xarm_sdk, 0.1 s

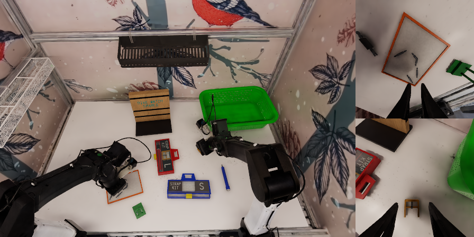R 406 -178 54, 53 34 -78, 55 -84 1, 56. L 194 192 64, 3 1 -100, -67 -74 -3, 20. Camera -116 -58 876, 63 0 -77, -2 -100 -1
right.set_servo_cartesian([405.7, -177.8, 54.2, 179.1, -39.0, 33.7])
right.set_gripper_position(538)
left.set_servo_cartesian([193.8, 191.9, 64.3, -178.4, -1.2, -42.4])
left.set_gripper_position(190)

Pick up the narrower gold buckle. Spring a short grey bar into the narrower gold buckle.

right.set_servo_cartesian([405.4, -177.9, 54.0, 179.1, -39.0, 33.7])
right.set_gripper_position(525)
left.set_servo_cartesian([191.5, 192.2, 53.4, -179.4, 0.0, -41.9])
left.set_gripper_position(169)
